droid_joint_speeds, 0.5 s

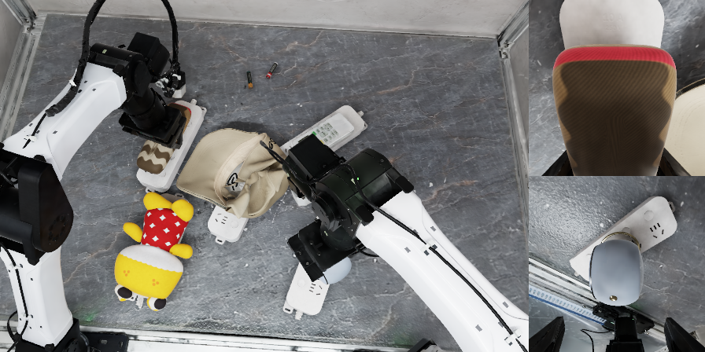R joints 39 90 84 -90 -1 5, 186 -147 177, -10 -5 -99, 57 -82 -2, 88. L joints -14 126 107 -70 5 5, 414 184 64, -3 -9 -100, -32 -94 9, 62. Camera 60 -44 841, 34 2 -94, 6 -100 0

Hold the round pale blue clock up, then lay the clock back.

[-0.01, -0.03, -0.13, 0.10, -0.01, 0.00, 0.09, 0.00, 0.00, -0.01, 0.00, 0.00, 0.00, 0.42]
